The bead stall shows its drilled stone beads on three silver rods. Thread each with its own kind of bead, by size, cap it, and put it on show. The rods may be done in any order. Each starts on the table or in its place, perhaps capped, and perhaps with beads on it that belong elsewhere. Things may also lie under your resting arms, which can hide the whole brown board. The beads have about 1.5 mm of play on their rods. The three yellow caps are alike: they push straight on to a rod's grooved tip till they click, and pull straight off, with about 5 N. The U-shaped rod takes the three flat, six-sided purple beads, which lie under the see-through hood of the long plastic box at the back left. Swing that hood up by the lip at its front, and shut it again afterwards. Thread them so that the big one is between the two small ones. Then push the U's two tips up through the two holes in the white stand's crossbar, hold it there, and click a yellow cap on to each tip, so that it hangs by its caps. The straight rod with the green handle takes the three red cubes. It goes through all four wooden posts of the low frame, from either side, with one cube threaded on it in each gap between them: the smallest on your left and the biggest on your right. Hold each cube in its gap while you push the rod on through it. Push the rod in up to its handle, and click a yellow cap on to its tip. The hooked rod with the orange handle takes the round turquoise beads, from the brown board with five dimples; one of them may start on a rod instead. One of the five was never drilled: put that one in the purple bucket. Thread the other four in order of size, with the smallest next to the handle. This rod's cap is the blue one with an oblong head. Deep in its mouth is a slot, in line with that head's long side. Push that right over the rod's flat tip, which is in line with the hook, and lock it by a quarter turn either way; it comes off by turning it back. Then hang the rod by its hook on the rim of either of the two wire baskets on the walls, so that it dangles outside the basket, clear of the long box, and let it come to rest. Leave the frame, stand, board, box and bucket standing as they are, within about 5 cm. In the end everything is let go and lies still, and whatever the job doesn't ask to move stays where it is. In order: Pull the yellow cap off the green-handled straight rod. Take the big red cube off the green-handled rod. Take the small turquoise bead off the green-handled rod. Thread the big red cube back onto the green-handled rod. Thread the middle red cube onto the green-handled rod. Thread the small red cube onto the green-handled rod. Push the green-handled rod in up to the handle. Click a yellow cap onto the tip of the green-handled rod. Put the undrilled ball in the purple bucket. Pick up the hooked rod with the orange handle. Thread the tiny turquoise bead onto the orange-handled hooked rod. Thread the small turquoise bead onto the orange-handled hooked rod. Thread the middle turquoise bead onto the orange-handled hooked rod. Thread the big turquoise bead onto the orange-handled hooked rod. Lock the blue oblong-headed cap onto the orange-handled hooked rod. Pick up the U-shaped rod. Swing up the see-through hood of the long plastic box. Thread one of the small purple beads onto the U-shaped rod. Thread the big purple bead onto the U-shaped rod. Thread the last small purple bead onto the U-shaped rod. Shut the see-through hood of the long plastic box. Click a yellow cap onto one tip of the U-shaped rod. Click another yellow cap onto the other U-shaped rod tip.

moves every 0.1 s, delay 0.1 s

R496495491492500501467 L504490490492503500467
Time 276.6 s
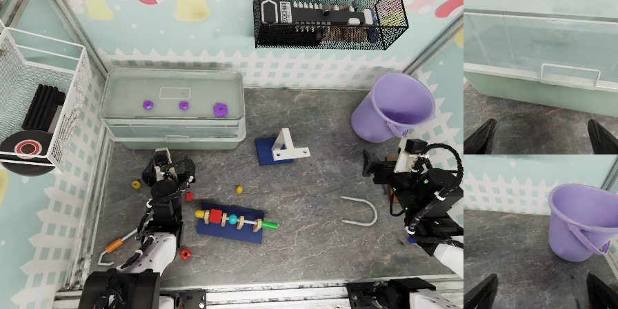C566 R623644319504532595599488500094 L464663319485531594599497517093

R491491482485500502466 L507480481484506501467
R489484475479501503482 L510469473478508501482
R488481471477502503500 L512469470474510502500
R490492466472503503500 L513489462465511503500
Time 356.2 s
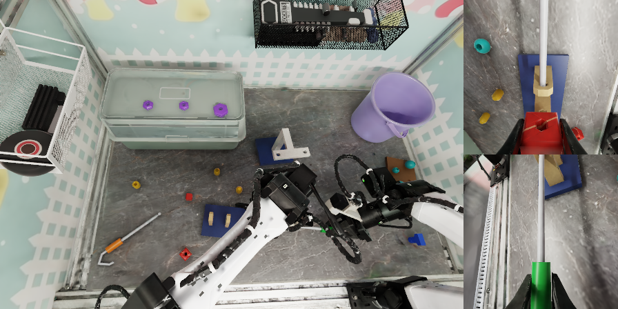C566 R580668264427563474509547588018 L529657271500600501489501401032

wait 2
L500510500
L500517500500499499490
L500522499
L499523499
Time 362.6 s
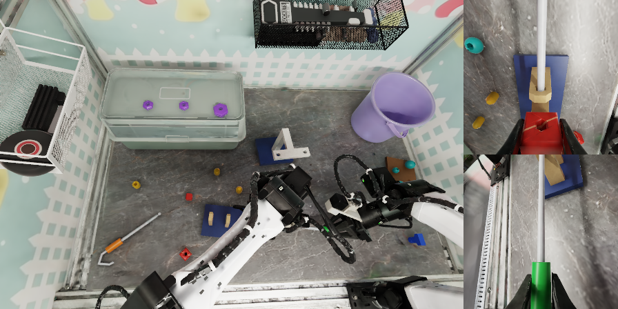C566 R580668264427563473509547588018 L529661271500600500490500401032

L504515502
L503517501
L503517500
L503517501
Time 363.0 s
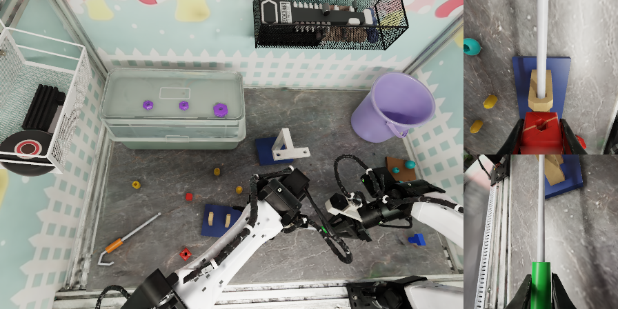C566 R580668264427563474509547588018 L529663271501600500490500401032

L503517501
L503515501
L504514501
L505512501
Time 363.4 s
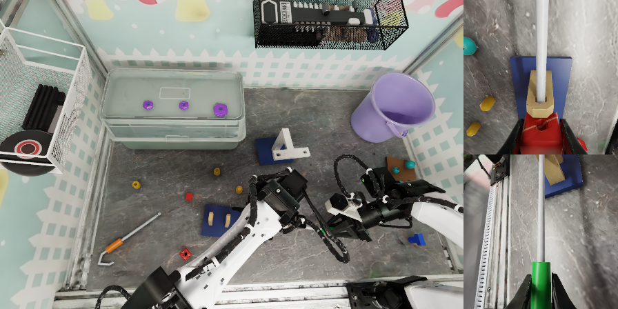C566 R580668264428564473509547588018 L528666271500600500490500401032

L505509501
L505508501
L505507501
L504504501
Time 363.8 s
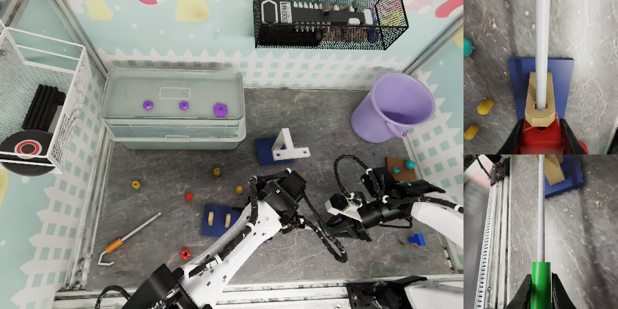C566 R580668264428564473509547588018 L528668271500600500490500401032

L503502501
hold
hold
hold
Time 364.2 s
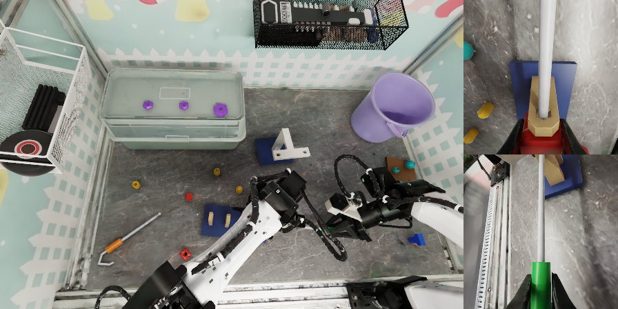C566 R580668264427563474509547588018 L529669271501600500490500400032

R496501500
R492500500
R493500501
R492500501
R492500501
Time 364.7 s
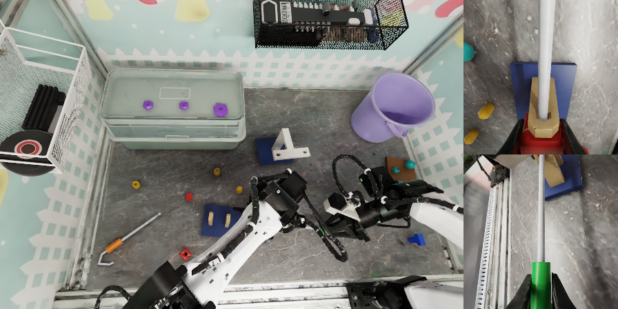C566 R579668264427563473509547588018 L530669271501600501490501400032

R492500501
R491500502
R491500502
R492500501
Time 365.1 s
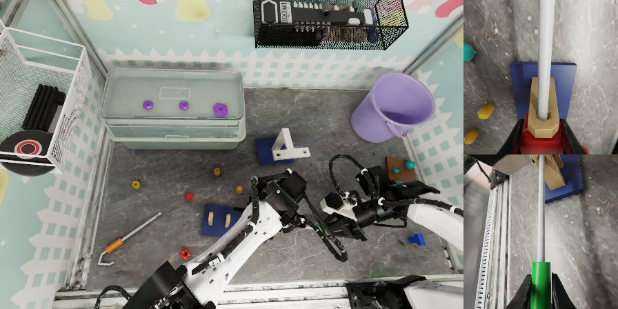C566 R576668265427563473509547588018 L530669271501600501490501400032

R495500501
R497500501
hold
hold
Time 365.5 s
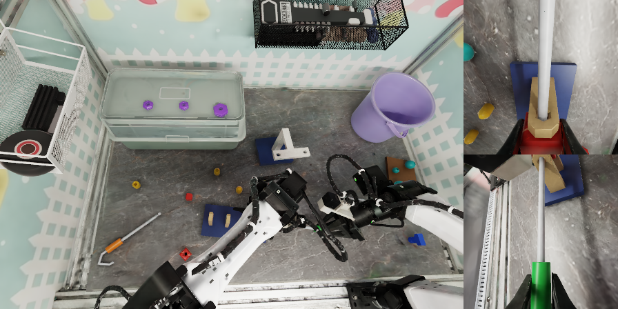C566 R575668265427563473509548587018 L530669271501600501490501400032

hold
hold
hold
hold
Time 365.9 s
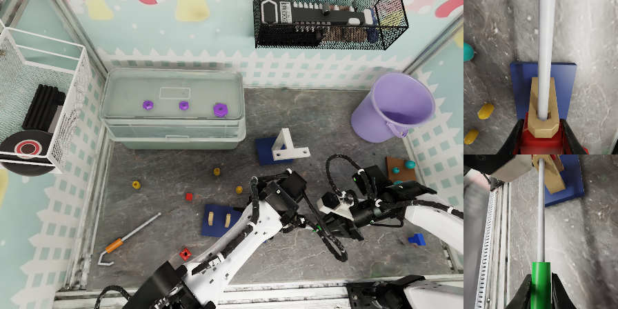C566 R574668265427563473509548587018 L530669271501600501490501400032

hold
hold
hold
hold
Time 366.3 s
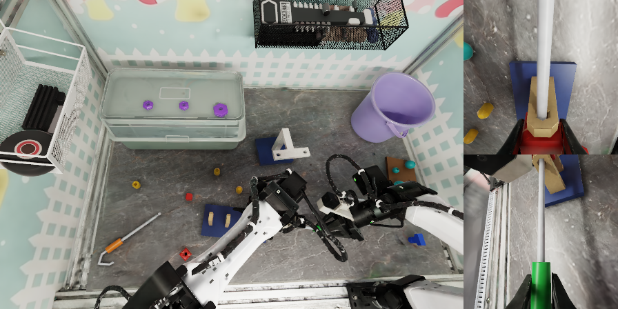C566 R574668265427563474509547588018 L529669271501600500490500400032

hold
R497500501
R493500502
R491499502
R490499502
R490499502
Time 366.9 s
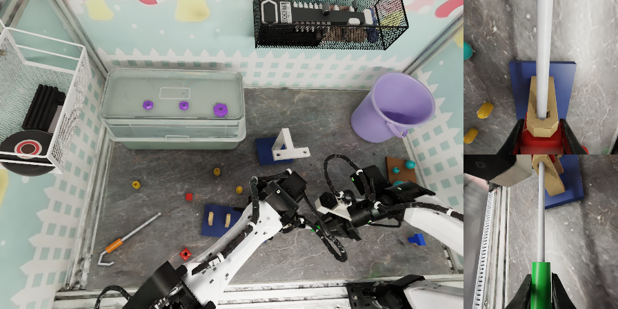C566 R573668265427564474509546588018 L529669271500600500490500400032

R490499502
R491498502
R494498502
R497498501
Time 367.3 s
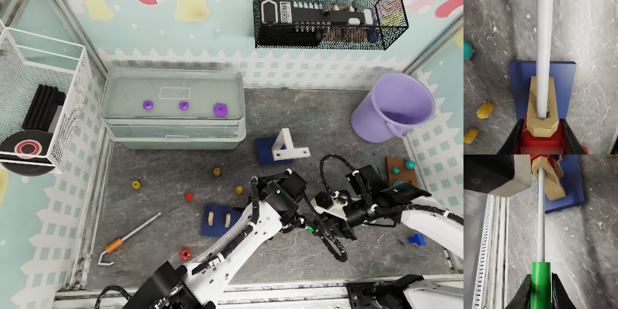C566 R570668265427564474509546588018 L529669271500600500490500400032

R499498501
R499498501
R499498501
R499498501
R499498501
R499499501
R499499501
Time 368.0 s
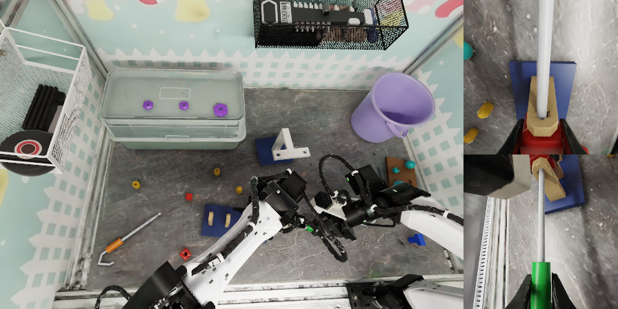C566 R570668265427564474509546588018 L529669271500600500490500400032

hold
hold
hold
hold
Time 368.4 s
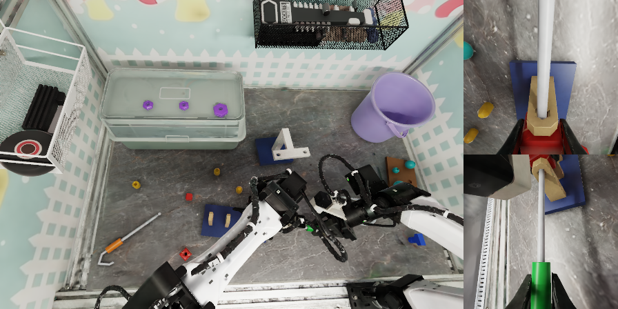C566 R569668265427564474510547588018 L529669271501600501490501400032

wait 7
R500500501500499501515 L501500500500501500514
R500500501500499501515 L501500500500501500513
R500500500500500501513 L501500500500500500512
R502503495
R503505493
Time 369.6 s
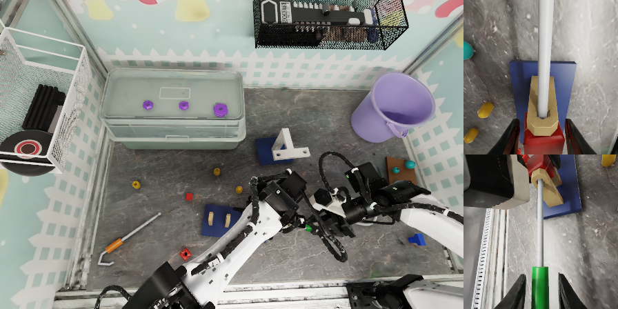C566 R568667267426563475509545589032 L529669271500600501490501400044

R503505493498500498500
R512497497 L500485500
R521489502 L500470499
R520487503 L500469500
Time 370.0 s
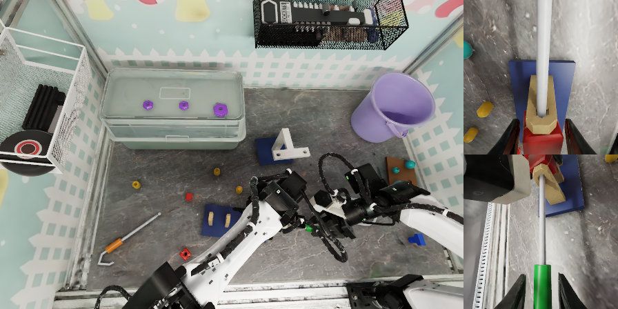C566 R570667266426563474509546588032 L529667271500600500490500400044

R517490502508500501500 L499468499499496500500
R515497496514499502500 L495471496497491502500
R515500493519500504500 L492475496494483503500
R514501497524502505500 L491480495493477503500
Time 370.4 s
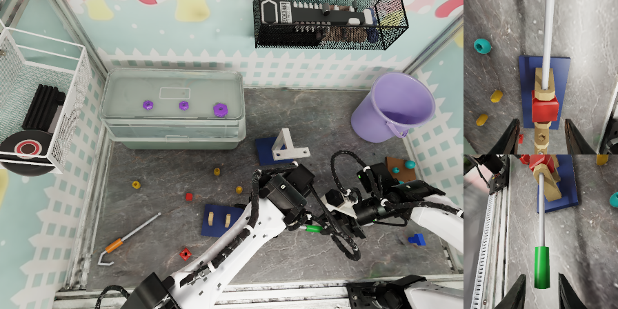C566 R574665267425563477509543590032 L530658272501600501492501400044

R511502501526502505500 L487487493491473504500
R510503503526502505500 L485492493490471505500
R509502505527502506500 L483494494490470504500
R509502505527501506500 L483496494490469504500
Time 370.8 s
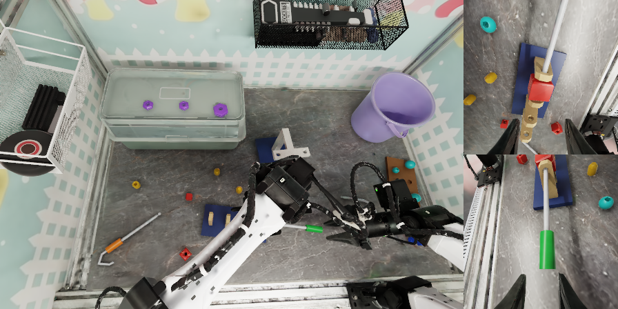C566 R579666264421562495510520598032 L526651270500600496517496401044

R502506506521500505476 L480498493491469504500
R495509507515500504476 L479497493491469503500
R493507508510500502488 L477498492492470503500
R495502508507500502500 L474499490492470503500
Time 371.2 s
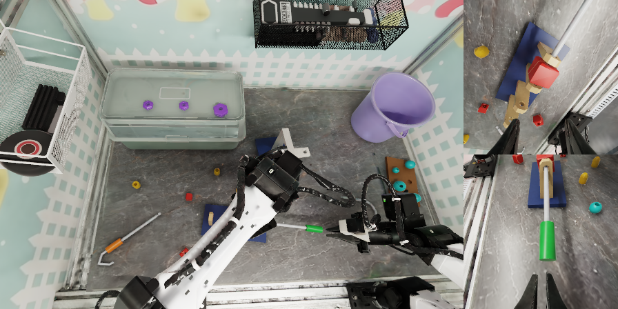C566 R581670263419558506510504599007 L520650270498599489544491411044

R497496509505501501500 L472501488491470503500
R499496507503501501500 L472502488491470503500
R499497504 L471504488491470503500
R499498503 L471505488492471503500
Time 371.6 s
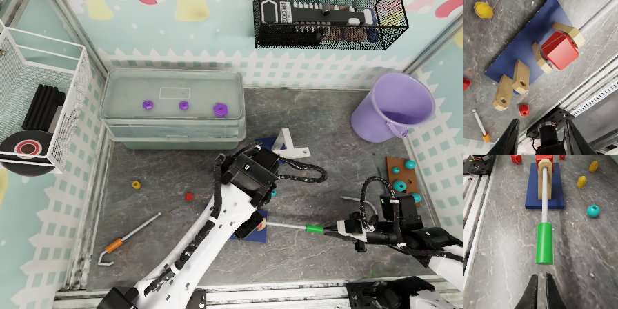C566 R580670265418557508510499600007 L512650268500598483568487428044

R499498503 L471507488492471503500
R499498502 L471508488492471503500
L472509489491471503500
L472510489492471502500
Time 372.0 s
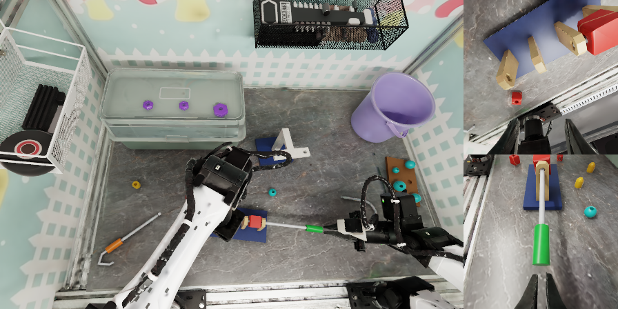C566 R580670265418556509511499599007 L502652265503597477586485451044

L473511489492471502500
L473511489492472502500
L475512491493472502500
L476513492493472502500
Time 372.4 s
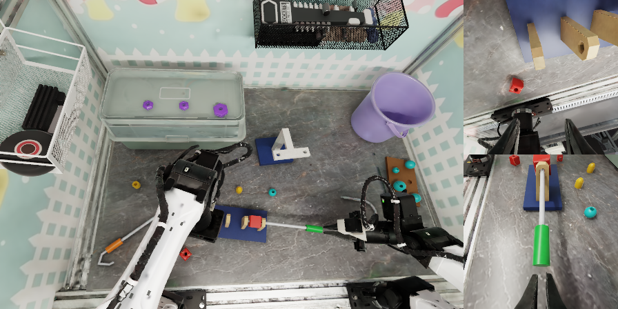C566 R580669265418556509511499599007 L492655261508596472597485479044

L477515493494472502500
L479515494494472502500
L480516495494472502500
L482516495494472502500
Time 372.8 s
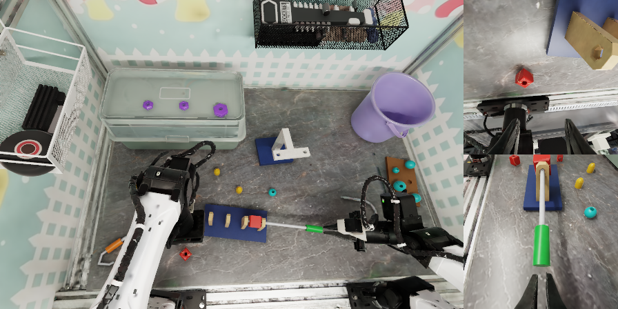C566 R579669265418556509510499599007 L484659258513594469599487504044

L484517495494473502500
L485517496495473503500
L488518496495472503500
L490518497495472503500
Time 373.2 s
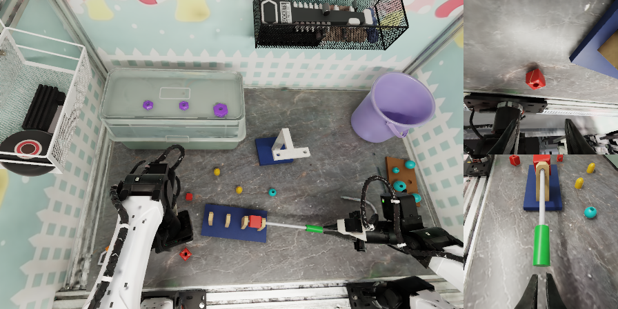C566 R579669265418556509510499599007 L477664256520592467593492535044

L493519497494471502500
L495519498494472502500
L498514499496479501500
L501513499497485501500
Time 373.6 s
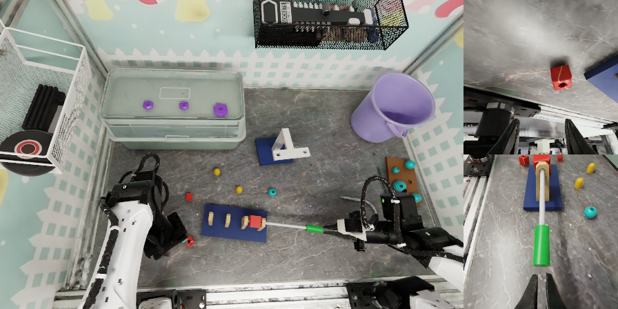C566 R579669265418556509510499599007 L474670254526591469581496558044

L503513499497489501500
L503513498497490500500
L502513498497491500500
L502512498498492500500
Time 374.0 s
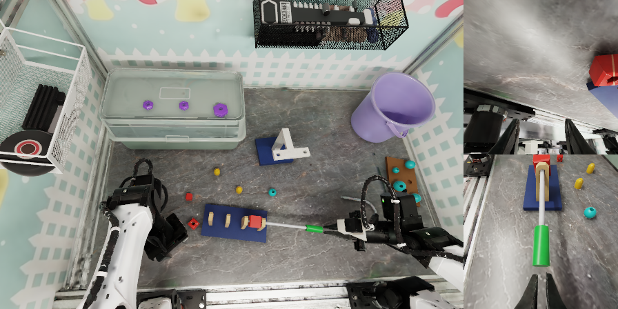C566 R579669265418556509510499599007 L475673254528591470575498566044

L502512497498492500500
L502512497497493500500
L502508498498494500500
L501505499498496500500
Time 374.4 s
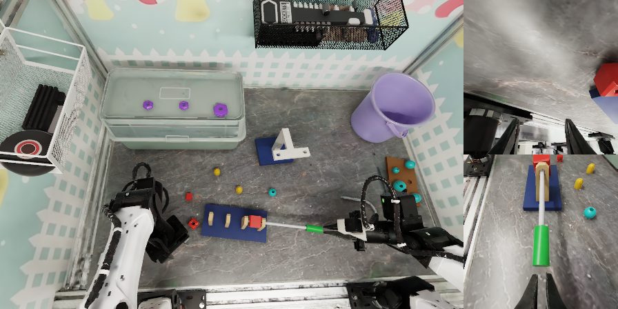C566 R579669265418556509510499599007 L475675253529591471572499569044

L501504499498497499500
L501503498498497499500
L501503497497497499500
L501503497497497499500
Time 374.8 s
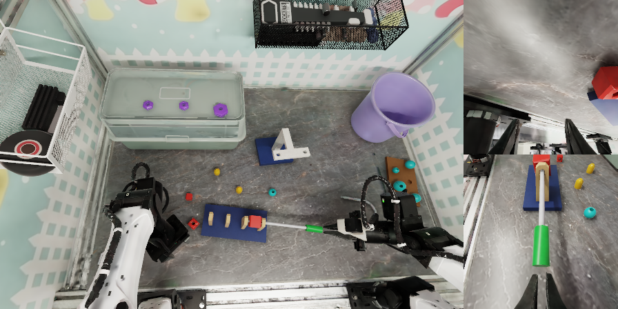C566 R579669265418556509510499599007 L475676254529592472571499570044

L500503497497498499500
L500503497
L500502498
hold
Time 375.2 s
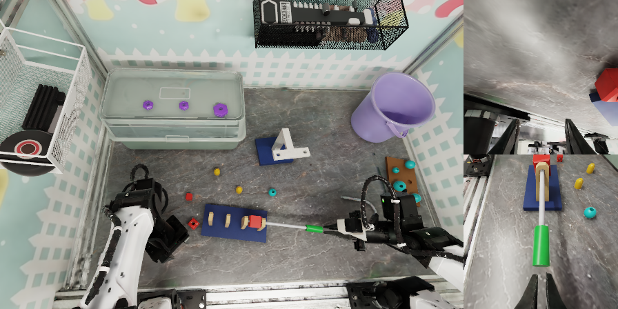C566 R579669265418556509510499599007 L475676253530591471570499572044

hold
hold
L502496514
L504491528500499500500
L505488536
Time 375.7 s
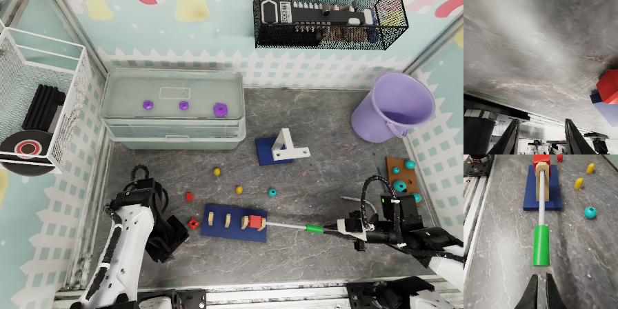C566 R579669265418556509510499599007 L476677254531590470569501572044

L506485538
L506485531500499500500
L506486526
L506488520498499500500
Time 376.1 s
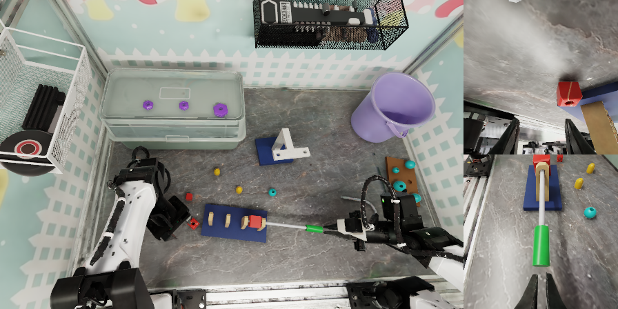C566 R579669265418556509510499599007 L476674267531591473568498573044

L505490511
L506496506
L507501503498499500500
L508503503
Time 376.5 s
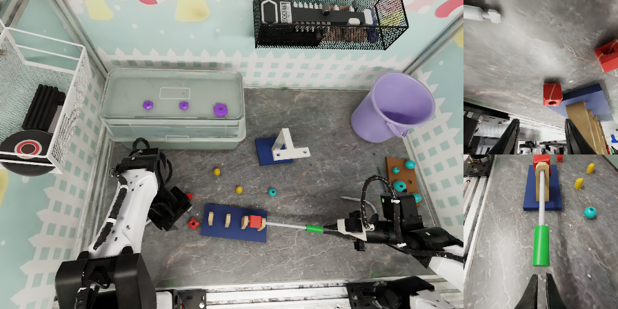C566 R579669265418556509510499599007 L477673272531591473567499574044

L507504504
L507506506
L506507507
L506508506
